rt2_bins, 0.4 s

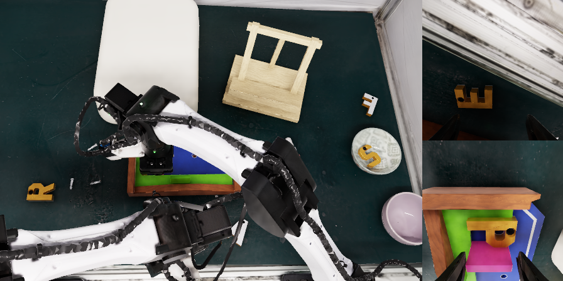R 283 61 55, 0 2 -100, 100 1 0, 58. L 87 23 60, 1 -2 -100, -45 89 -2, 75. Camera -5 5 860, 38 -7 -92, -3 -100 7

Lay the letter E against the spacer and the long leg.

0 128 127 143 133 123 128 101 133 119 121 125 127 128 49
